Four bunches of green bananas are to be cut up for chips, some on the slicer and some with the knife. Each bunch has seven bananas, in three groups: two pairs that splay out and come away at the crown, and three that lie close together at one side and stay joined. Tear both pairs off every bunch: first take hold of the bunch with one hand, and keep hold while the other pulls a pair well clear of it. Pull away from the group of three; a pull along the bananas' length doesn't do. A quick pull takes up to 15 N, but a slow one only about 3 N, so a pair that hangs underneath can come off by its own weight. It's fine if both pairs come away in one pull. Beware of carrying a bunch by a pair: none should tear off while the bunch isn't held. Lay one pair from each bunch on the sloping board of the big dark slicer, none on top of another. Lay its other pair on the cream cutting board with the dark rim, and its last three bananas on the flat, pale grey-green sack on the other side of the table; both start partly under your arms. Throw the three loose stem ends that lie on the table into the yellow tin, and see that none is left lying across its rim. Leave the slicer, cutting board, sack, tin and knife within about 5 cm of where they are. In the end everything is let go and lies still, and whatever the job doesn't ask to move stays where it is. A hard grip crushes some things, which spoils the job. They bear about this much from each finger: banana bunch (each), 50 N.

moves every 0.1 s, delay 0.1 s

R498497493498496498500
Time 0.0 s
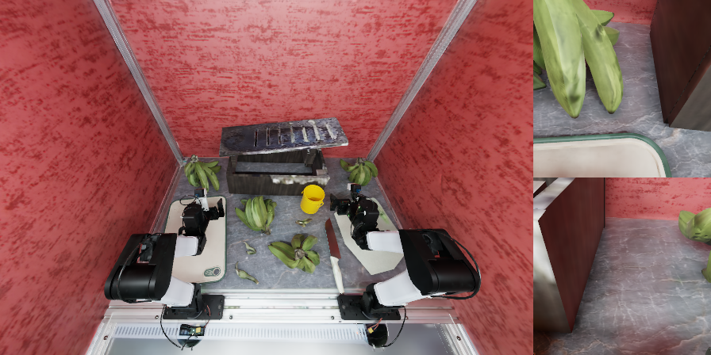C550 R586673368492530595600499509091 L438678362500536593600493503091

R496494485497492496500
R491490475495485493493
R487487468494481491493
R480491463491477490490
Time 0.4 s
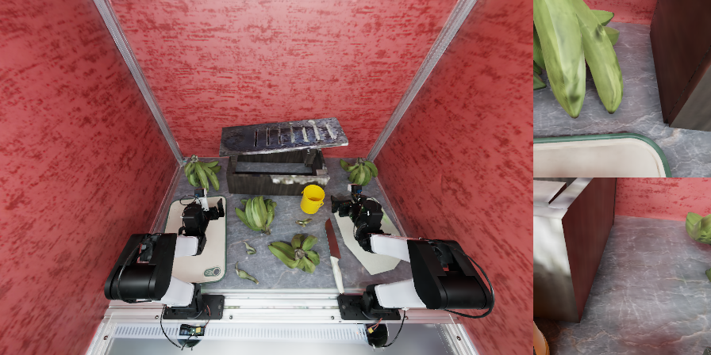C550 R585669364487532594599496516086 L438678362500536593600493503091

R473497460488474489494
R468503458485473489493
R466503458485473489500
R474502471489480492500
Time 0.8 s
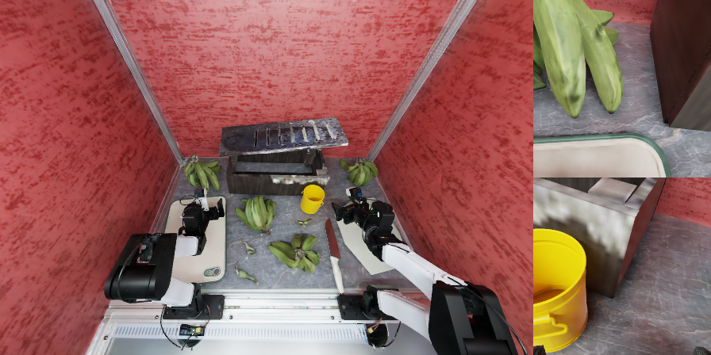C550 R579665353470540587592488537076 L438678362500536593600493503091

R473498471490480492495
R470497469490478492495
R475494474492482493500
R474488471494481493495
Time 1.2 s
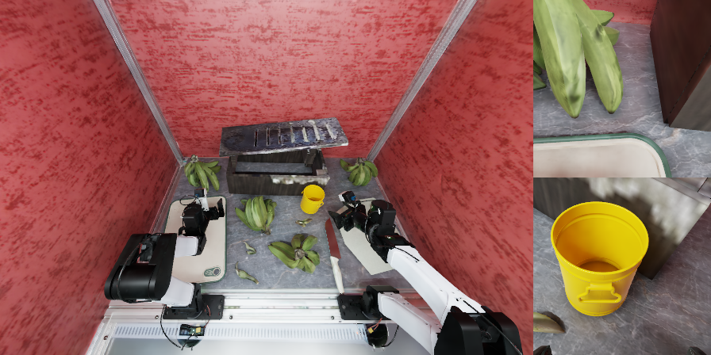C550 R572664345459551576582485555070 L438678362500536593600493503091

R473490467492480493495
R477491472493483494500
R476488470493481494500
R475489466492479493500
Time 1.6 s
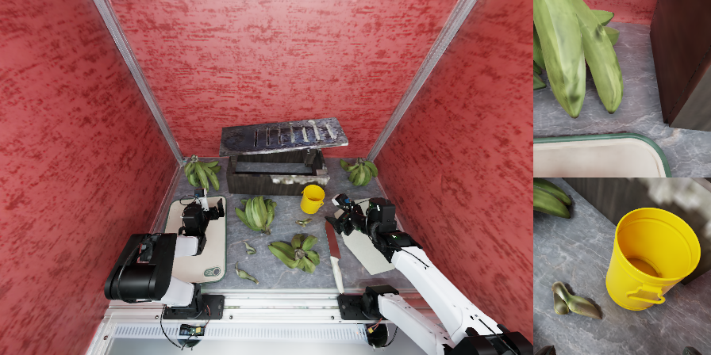C550 R566661339451557566572483567066 L438678362500536593600493503091

R478490470494482495500
R477488467494481495493
R476488463492480494493
R480488469494483495500
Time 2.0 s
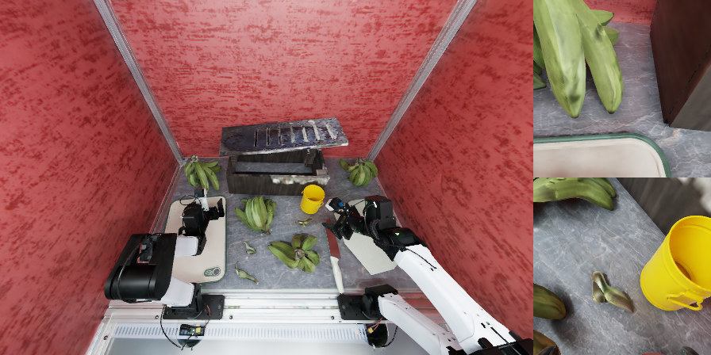C550 R558658330445565552557483581061 L438678362500536593600493503091

R480486467493481495500
R480490463491480493500
R483491469492484495500
R481490466492482494500
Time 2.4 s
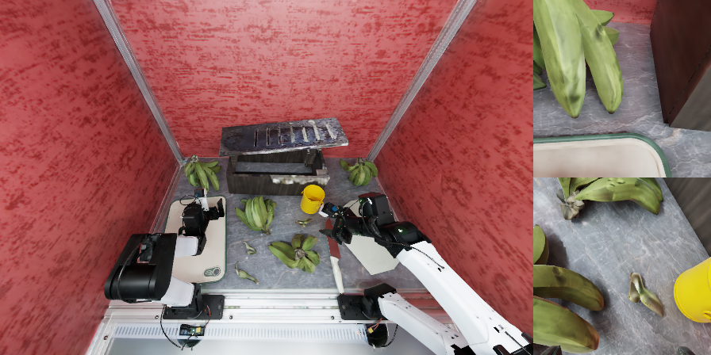C550 R552654322441571538540484590059 L438678362500536593600493503091

R483491463491481493500
R481488460490478492500
R482488461491478492500
R489493467492483493500
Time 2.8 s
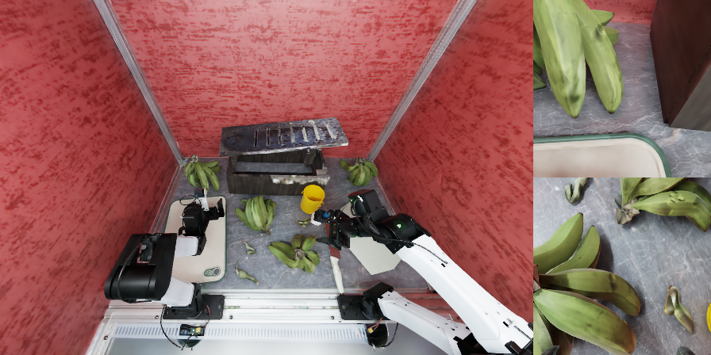C550 R545650313439577522519488597059 L438678362500536593600493503091

R492496471492485493500
R494497475493487494500
R494496478494488495500
R496495481495490496500
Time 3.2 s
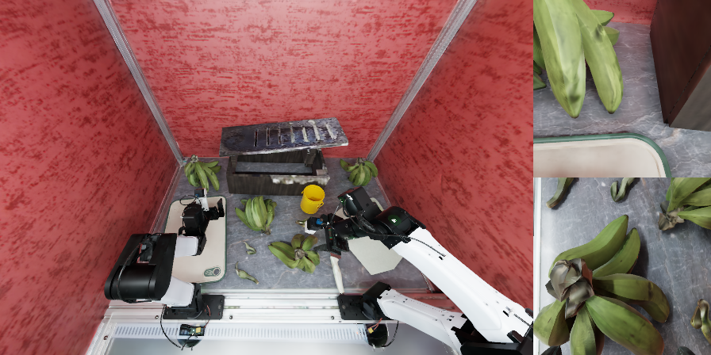C550 R541649306442581508504493600059 L438678362500536593600493503091

R498496485496493497500
R498496487496493497500
R498496487496493497500
R497496487496492497500
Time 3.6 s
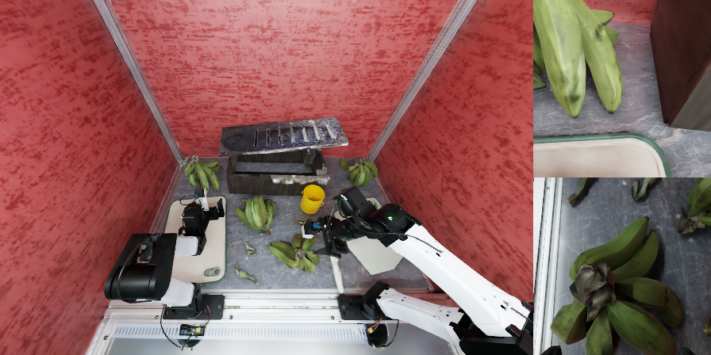C550 R539649303444583501496496600059 L438678362500536593600493503091

R496495486496492497500
R497496487496493497500
R499496490497495498500
R502497492498497499500
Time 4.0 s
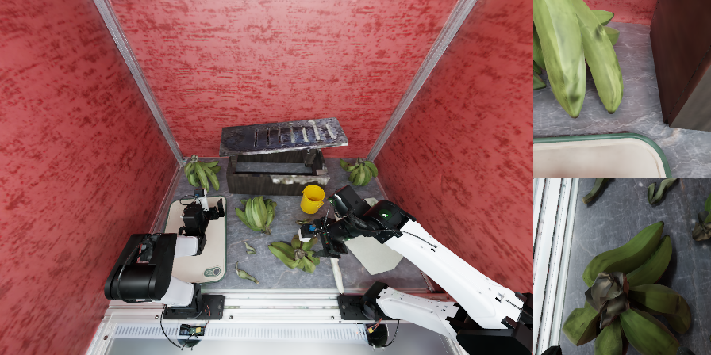C550 R537648301446584496489498599059 L438678362500536593600493503091

R502497494
R502496494
R502496494
R501496495
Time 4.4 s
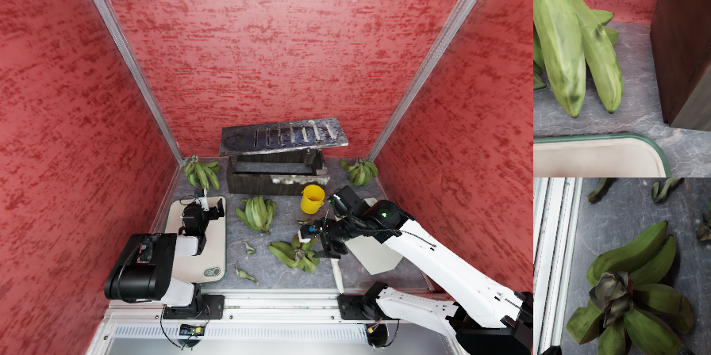C550 R537648300447585495489498599059 L438678362500536593600493503091

R501497496
R500498497
R500499498
R499499499
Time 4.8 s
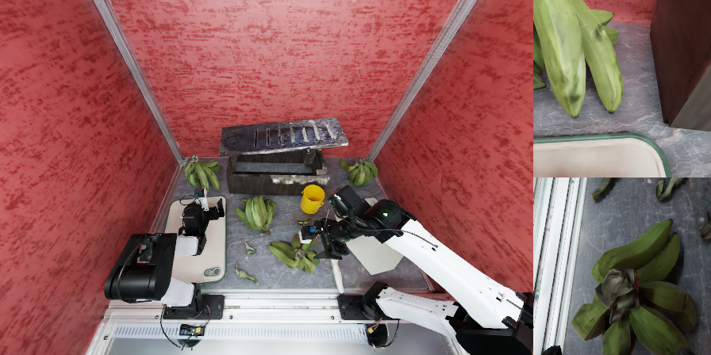C550 R538648299448585494488499599059 L438678362500536593600493503091

R498498499
R499498500
R499499500
hold
hold
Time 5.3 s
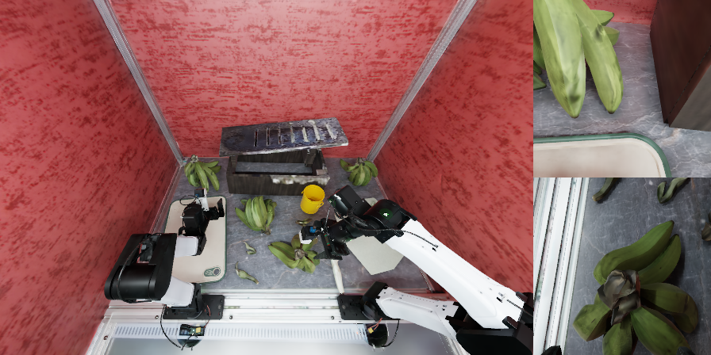C550 R538647299448585493487500599059 L438678362500536593600493503091

hold
R492508502501501501500
R485516504502502502500
R479527502
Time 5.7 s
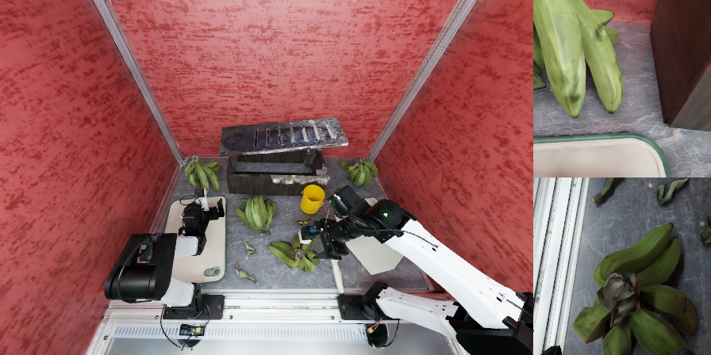C550 R537648299447584494486499599059 L438678362500536593600493503091

R479534502500503500500
R481532503501503500500
R483529506501504500500
R487527506501504498500
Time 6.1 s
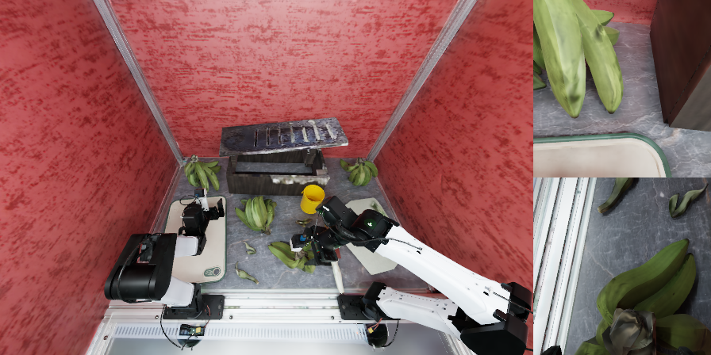C550 R531656296445583491484500599059 L438678362500536593600493503091

R491526505500503497500
R495519505501503497493
R499514505501504497493
R500511505501504497486
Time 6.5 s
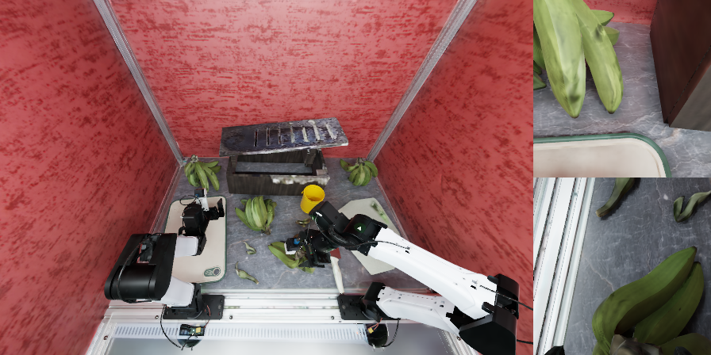C550 R528660296445583491483500599055 L438678362500536593600493503091

R502511505500504497486
R503511504500503497486
R503511504500503497486
R503510503500503497486
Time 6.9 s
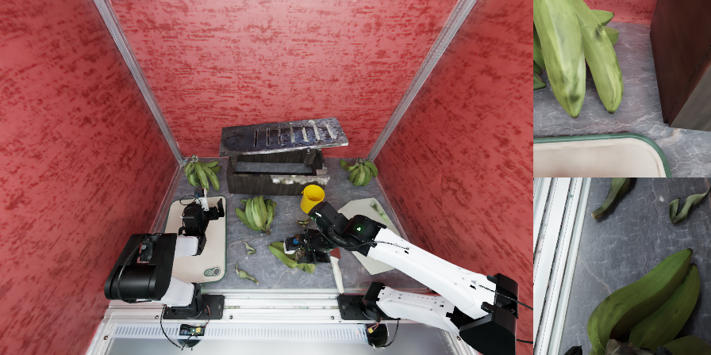C550 R527661297444583493484498599034 L438678362500536593600493503091

R504509500498502496486
R505508498497501496486
R505508497497501496486
R505507497498500497487
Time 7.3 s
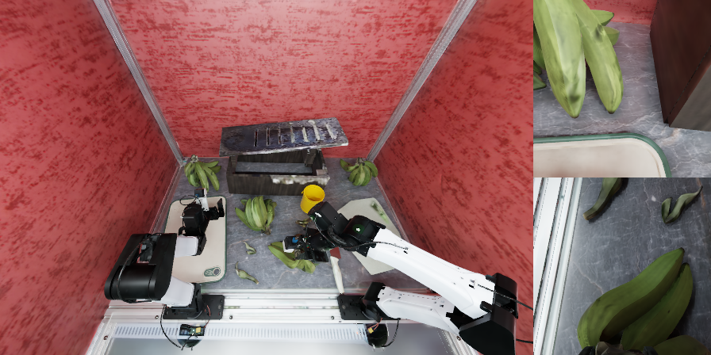C550 R526661298444583495486497599023 L438678362500536593600493503091

R504507498499500497493
R504506499499500497493
R504500498499500497493
R504493498
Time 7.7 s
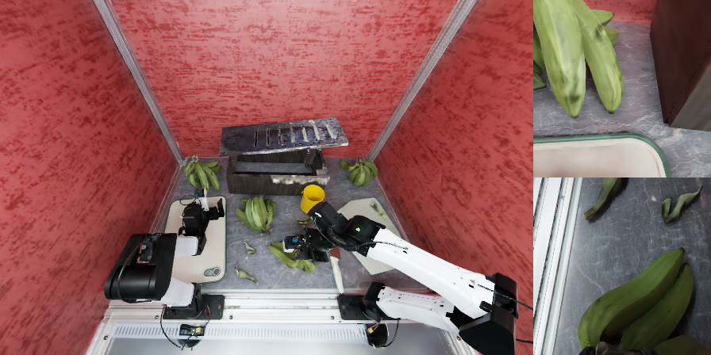C550 R526661298444583495487497599023 L438678362500536593600493503091

R504483498
R505472497
R505463496
R504453495
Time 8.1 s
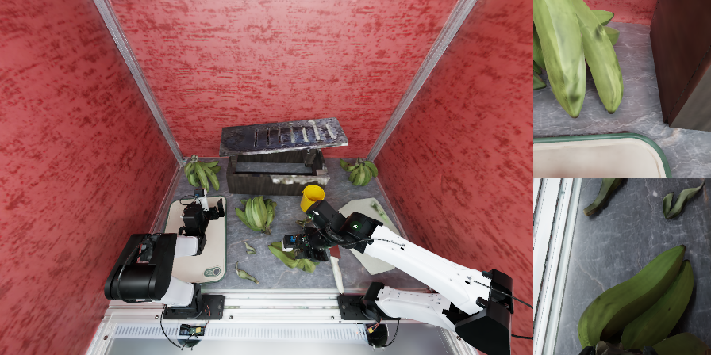C550 R526661298447584493486499599023 L438678362500536593600493503091

R500455497501500504490
R492456502504500510490
R484457507508499515490
R479456511510498517490
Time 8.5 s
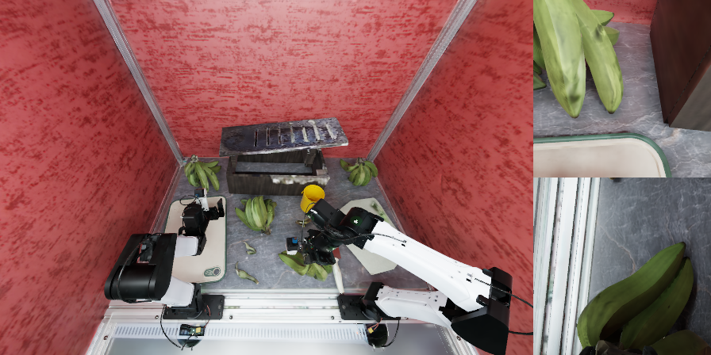C550 R533660294460591486488511599023 L438678362500536593600493503091

R478456512511498517490
R478456512511498517490
R479459511510498517490
R483466508508498515490
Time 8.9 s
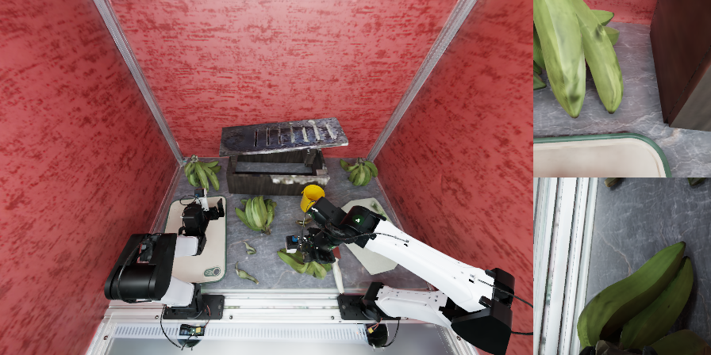C550 R532657295457590488488507599023 L438678362500536593600493503091

R487475504506498512490
R491485502503499507490
R495494501501499504490
R497498502
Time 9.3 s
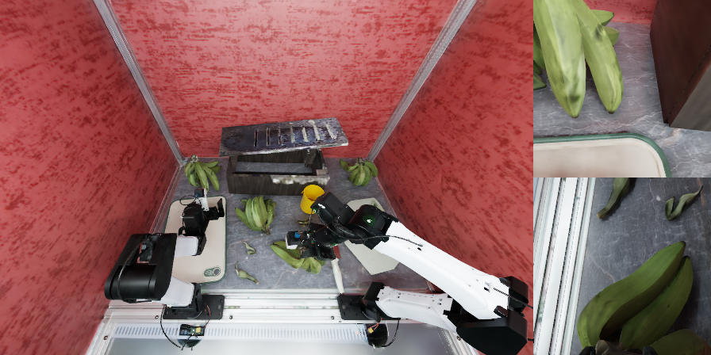C550 R529650296449585492486501599023 L438678362500536593600493503091

R497499502
R498499502
R498499502
R498500502
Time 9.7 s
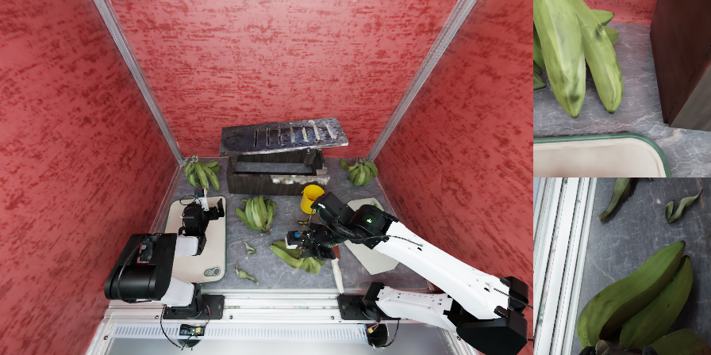C550 R528650296448585492486501599023 L438678362500536593600493503091

R499500502
hold
hold
hold
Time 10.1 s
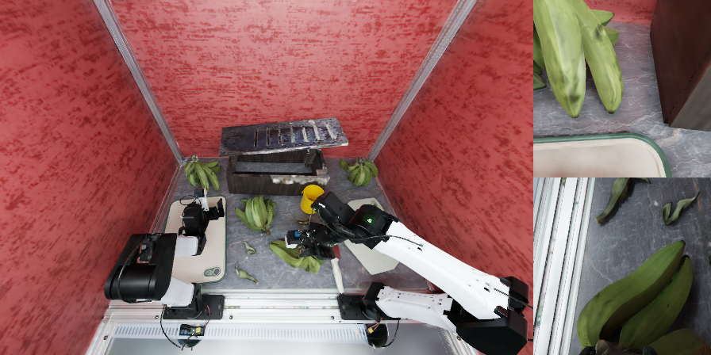C550 R528650297447585492486500599023 L438678362500536593600493503091

hold
R494494498502496501490 L502498498497501497500
R488487497503492502490 L503496495493501494500
R478477495505487504490 L505492492489502489493
R470471492506482505490 L507485491487503486493
R477479491504485504490 L507490492488503488500
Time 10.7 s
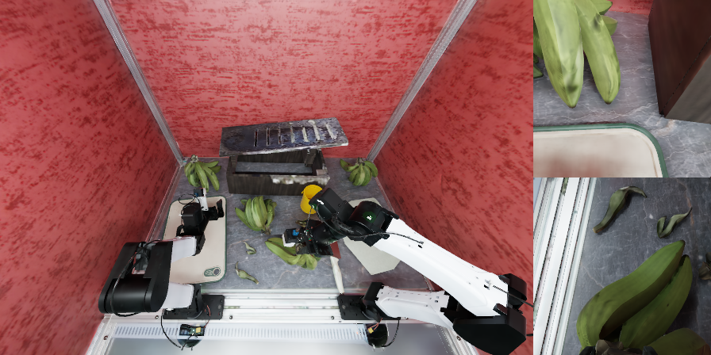C550 R524645297445583493480496598023 L438676360503541591599488503086

R476481490504484504490 L509498488484504487500
R476483489504484503490 L510503483480504485500
R477485491504486502490 L509500484482503486500
R471482492506483504490 L511492483483503485494
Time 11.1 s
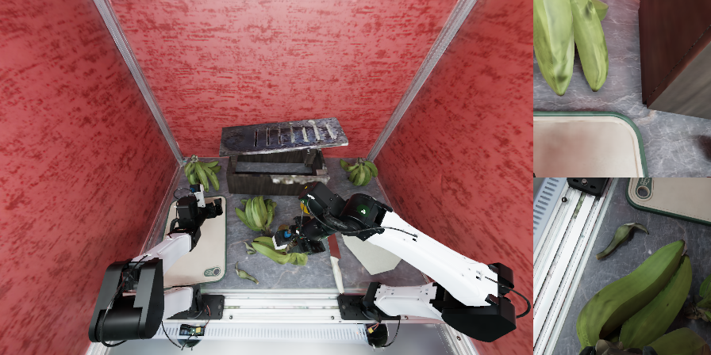C550 R515637295442581488466490593023 L440673358510551585597477503084

R468479492507482505490 L512491481482504484494
R472483494506484504490 L510494482483503486500
R468488497507483505490 L511492480482503485500
R465493501507481505490 L514491477481504484500
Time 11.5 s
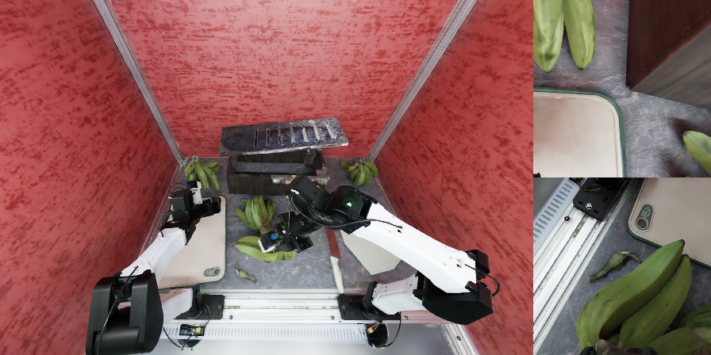C550 R505631294441579483452483586023 L442670355519561577594465505079

R470497502506484504490 L512490479484503485500
R468504507507483504490 L512487478484503485493
R468509510508482505490 L514486476483504484493
R472507510507484505490 L513486479485503486500
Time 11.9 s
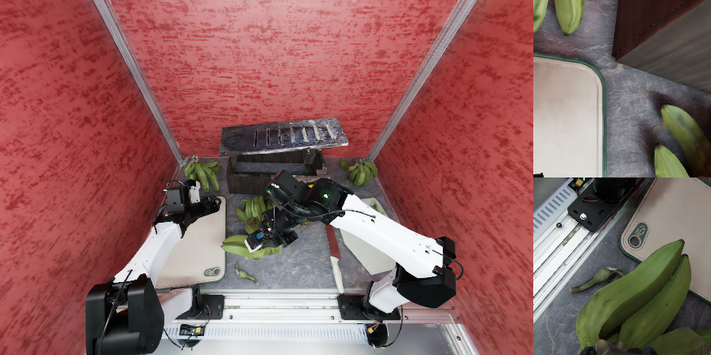C550 R496632297442579479441478578023 L444667350528569567588454510074

R471510513508484506490 L514484476483503484500
R472512514508484507490 L516485472479504482500
R479506508507487507490 L517483470476504480500
R487500504505491506490 L518483469475504479500
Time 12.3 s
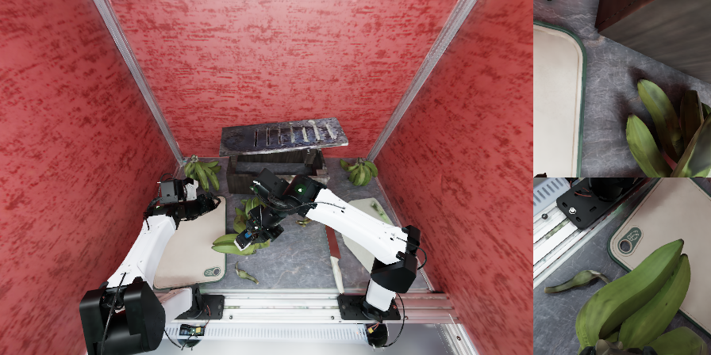C550 R487638301445579475431474568023 L447661346539573556582445515073

R494493500503494506490 L520486466474504478500
R497490498502496505490 L519488466475504479500
R497490498502497505490 L517489470479504482500
R497491498501497504490 L516490474481503484500
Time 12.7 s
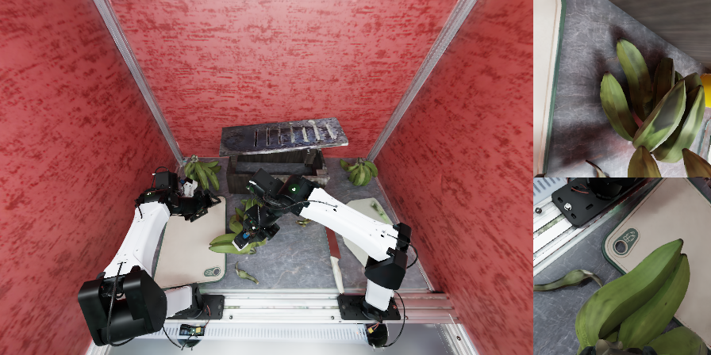C550 R485639302445579474429471564023 L450656340553575540572435526072

R497492498501498504490 L515490477484503486500
R498492498501498504490 L513489481486503487500
R499495499 L512489483488503488500
R499496499 L509491486491502490500
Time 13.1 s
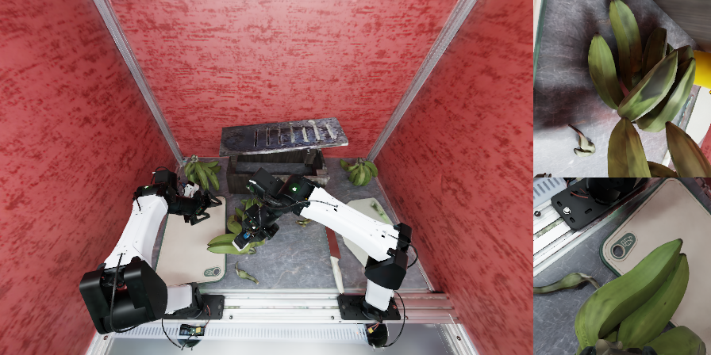C550 R485638302443578473428469562023 L453654336561574529565432534072

R500497500 L510491487491502490500
R500497500 L510490487490502489500
R500498500 L510490488489502489500
R501498500 L508491490491502491500
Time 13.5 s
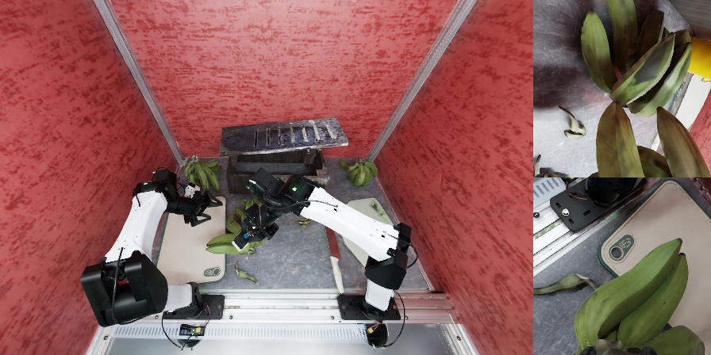C550 R484638302443577473428468562022 L454653334566571523562431538072

R501498499 L507492491494501493500
R502499499 L506493492496501494500
R502499499 L505493493497501495500
R502499499 L505493494497501495500
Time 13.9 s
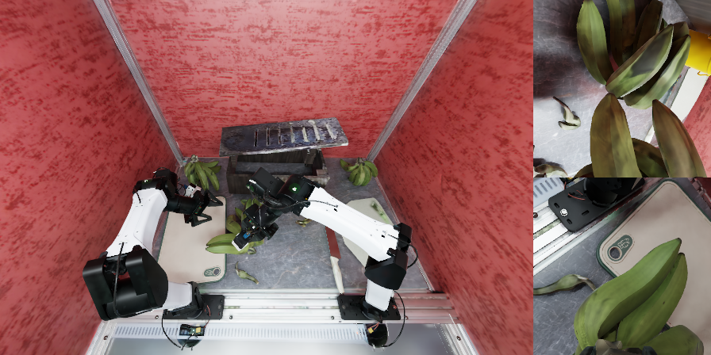C550 R484638302442577473428468562022 L455653333568570520560430540072

R502499499 L504493495498500495500
R502499499 L504495496498500496500
L502497497499500497500
L502498498
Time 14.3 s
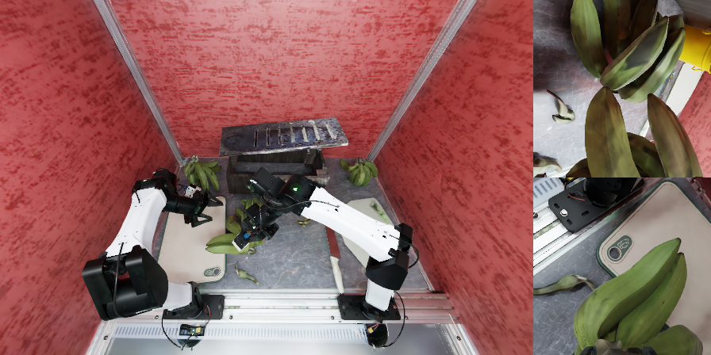C550 R484637302442577474429467562022 L456651332571568519557429541072

hold
R500502500
hold
hold
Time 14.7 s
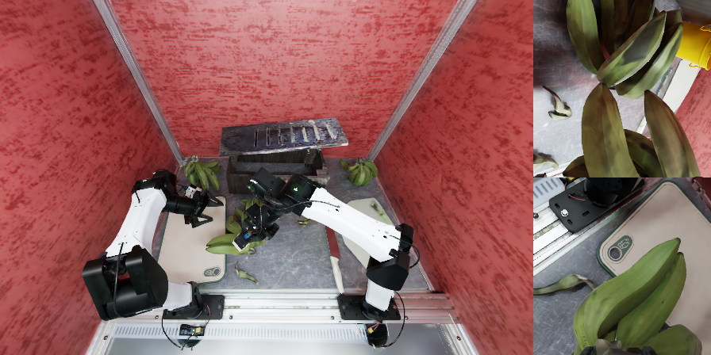C550 R485637302442577474429467562022 L456651331572567519556428541072

hold
L505511502498498500500
L510521504496496498500
L519532503494496497500
L526536503494496497500
L527531505497497498500
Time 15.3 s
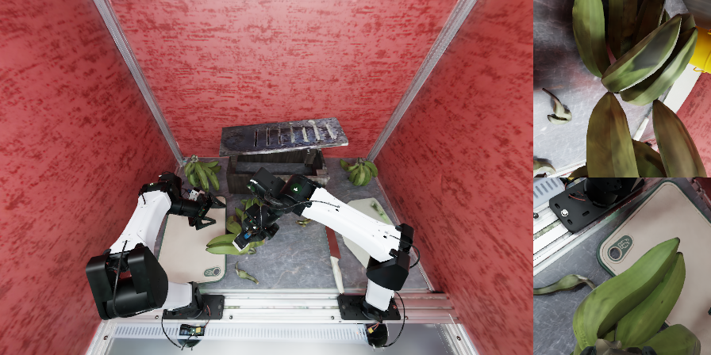C550 R485637302442577474429467562022 L459657331572567517554430546072

L525525508499497499500
L520518507501497500500
L517514504501498500500
L510510503501498500493
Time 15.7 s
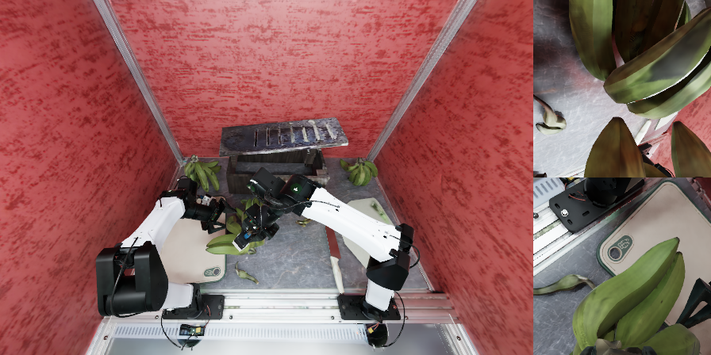C550 R485637302442577474429467562022 L467665331573566514553431549072

L504505502501498500493
L501502502502498501486
L501503499501499501486
L501503498501499501486
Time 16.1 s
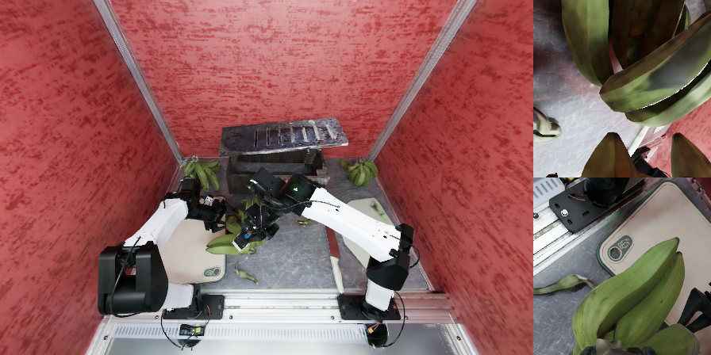C550 R485637302442577474429467562022 L469666333574566515553430549058

L501503497500499501486
L501502498500499501486
L500500499501500501486
L499500500501500501486
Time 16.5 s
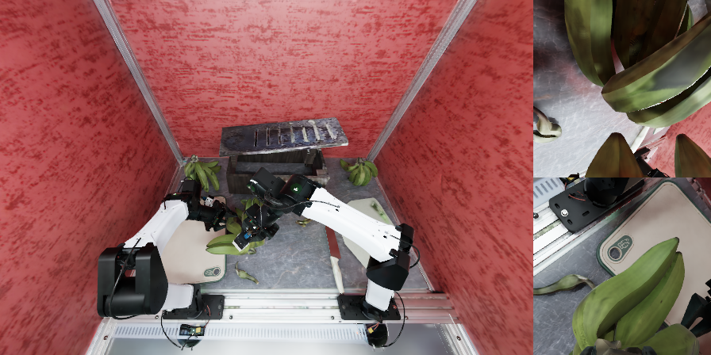C550 R485637302442577474429467562022 L469667332573566515552431550037

L500499501501500500486
L500499501501500500486
L500499501501500500493
L500499501501500500493
